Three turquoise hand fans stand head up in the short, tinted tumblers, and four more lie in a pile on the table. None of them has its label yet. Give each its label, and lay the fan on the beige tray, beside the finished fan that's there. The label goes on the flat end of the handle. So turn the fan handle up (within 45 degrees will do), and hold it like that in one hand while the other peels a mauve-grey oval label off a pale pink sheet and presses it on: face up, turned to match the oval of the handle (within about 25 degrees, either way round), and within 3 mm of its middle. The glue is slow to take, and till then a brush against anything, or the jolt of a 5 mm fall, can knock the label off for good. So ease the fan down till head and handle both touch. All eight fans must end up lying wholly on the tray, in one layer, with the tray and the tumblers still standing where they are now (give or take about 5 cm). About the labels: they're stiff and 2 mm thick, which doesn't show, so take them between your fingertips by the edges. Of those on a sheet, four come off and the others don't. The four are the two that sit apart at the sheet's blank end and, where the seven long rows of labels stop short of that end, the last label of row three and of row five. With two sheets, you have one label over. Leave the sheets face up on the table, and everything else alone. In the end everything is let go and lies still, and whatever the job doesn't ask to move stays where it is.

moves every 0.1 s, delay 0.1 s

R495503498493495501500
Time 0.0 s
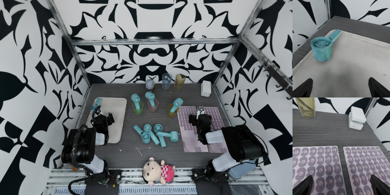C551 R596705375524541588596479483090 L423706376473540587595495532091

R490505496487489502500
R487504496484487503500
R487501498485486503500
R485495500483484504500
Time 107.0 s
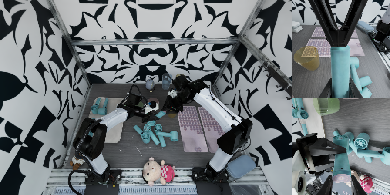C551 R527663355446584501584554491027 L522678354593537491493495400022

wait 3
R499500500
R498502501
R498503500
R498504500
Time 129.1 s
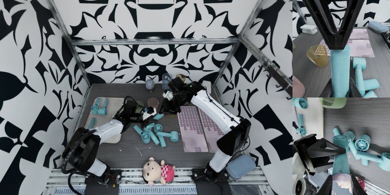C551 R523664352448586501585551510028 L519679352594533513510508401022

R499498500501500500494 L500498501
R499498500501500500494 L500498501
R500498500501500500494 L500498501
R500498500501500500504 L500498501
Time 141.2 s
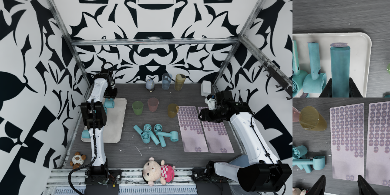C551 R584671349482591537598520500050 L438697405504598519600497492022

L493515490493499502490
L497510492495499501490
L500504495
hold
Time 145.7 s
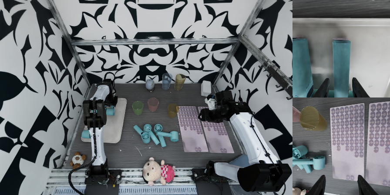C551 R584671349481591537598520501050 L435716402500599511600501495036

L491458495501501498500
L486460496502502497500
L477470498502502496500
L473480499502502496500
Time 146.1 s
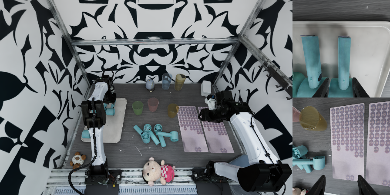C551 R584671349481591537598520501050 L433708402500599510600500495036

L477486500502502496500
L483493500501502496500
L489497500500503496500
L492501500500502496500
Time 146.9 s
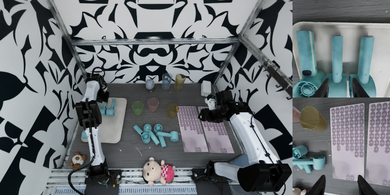C551 R584671349481591537598520501050 L421705402502599512600498496036

L493501501500501497500
L495500500500501497500
L498499499500501497500
L500498499500502497500
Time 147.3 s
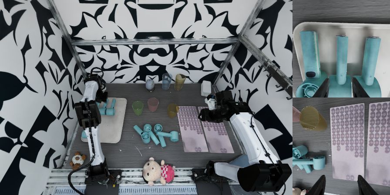C551 R584671349481591537598520501050 L419706403502599512600498497036

L501498500500502497500
L500498500501501497500
L500498500501501497500
hold
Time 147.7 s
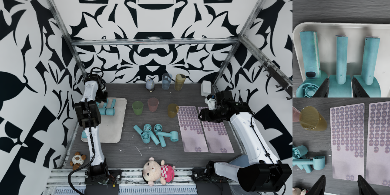C551 R584671349481591537598520501050 L419706403504599512600497496036

hold
hold
hold
hold
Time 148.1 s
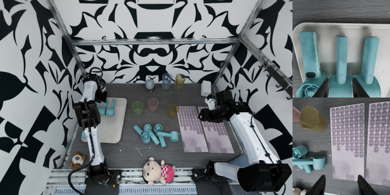C551 R584671349481591537598520501050 L419706403505599512600495495036

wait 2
L500507503501500500500
L501515507502501500500
L501523507
L501526506
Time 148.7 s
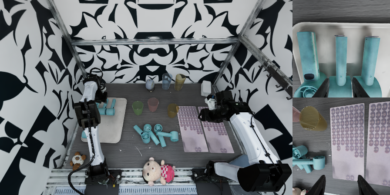C551 R584671349481591537598520501050 L419707403506599512600495495036

L502526506
L502525505500500499500
L502521505
L502521504
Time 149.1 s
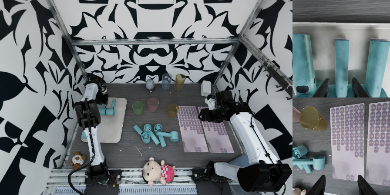C551 R584671349481591537598520501050 L419713404506599513600494495036

L502519501
L502517501
L502514501
L502512500499500500500
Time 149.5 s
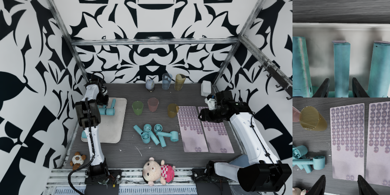C551 R584671349481591537598520501050 L419716404507599513600494495036

L502510500
L502510499
L503510499
L502510499
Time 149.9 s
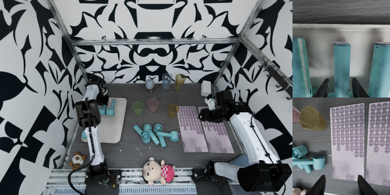C551 R584671349481591537598520501050 L419716404507599513600494495036

L502509499498500500474
L502506499499500500474
L501502500499500500486
L499501500499500501489
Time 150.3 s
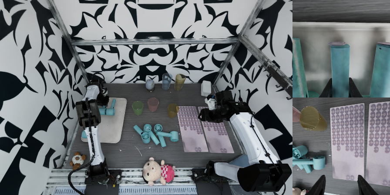C551 R584671349481591537598520501050 L420718404508599512600493495022

L499501500499500501489
L499501500499500501489
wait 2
L500494500501500501490
L500486500503500501490
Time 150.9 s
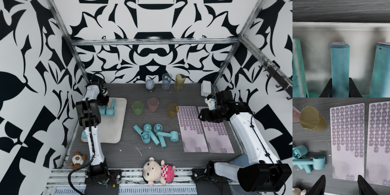C551 R584671349481591537598520501050 L420718404508599512600493495022

L500477500505500501490
L501468499507501501490
L505458497510502501490
L508448497513504501490
L515439496517507500490
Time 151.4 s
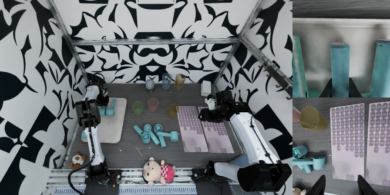C551 R584671349481591537598520501050 L420718402507599512600493495022

L521434498521510500490
R485498498498496502487 L528437496522512498490
R471495497497492503487 L533442495523513497490
R460493497496488504492 L537449493523514496490
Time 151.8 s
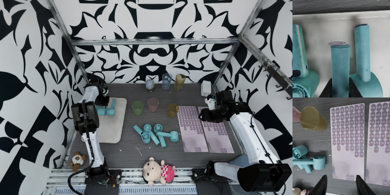C551 R583671349481591537598520502041 L425707397508597521599495487022

R456490499496487505500 L541454490524515495490
R457491499496487505500 L543456490524515495490
R457491498495488505500 L544457490525515494490
R456491497495487505500 L543457493527515495490
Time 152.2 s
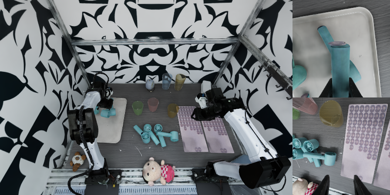C551 R570668349472591531596524516037 L436701390514594532597494474022

R456491497495487505500 L542458493528515495490
R457492496496487505500 L541458493529515495490
R457492496496487505500 L542458493529515494490
R456492496496487505500 L542458493529514494490
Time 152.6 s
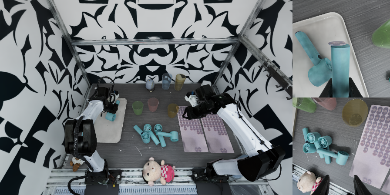C551 R556666349464590524591529530037 L448698382522588543592495461022

R456491496495487504500 L543458493530514494490
R456492495495487504500 L543458492530515493490
R456492495495487504500 L542457491530515493490
R457493494495487504500 L542457491530514492490
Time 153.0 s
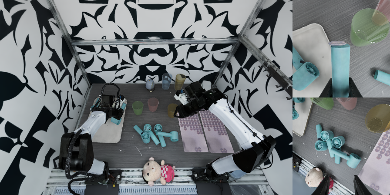C551 R543663349457589516585533542037 L460695374532579553586499449022

R456493493496486504500 L543456490530514492490
R456494492496486504500 L543456488531515492490
R456494492496486504500 L542455488531514491490
R457494492496485504500 L541455487531514490490
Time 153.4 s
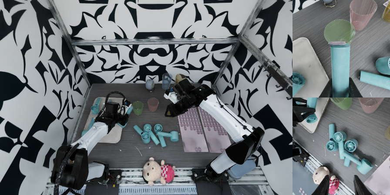C551 R530661348451587508577538552037 L472692367542568560578506438022

R457495492496485504500 L541454487531514490490
R460497492496486504500 L541453487531513490490
R463500492497487503500 L540451486531513489490
R470503493498490502500 L537451486531512489490
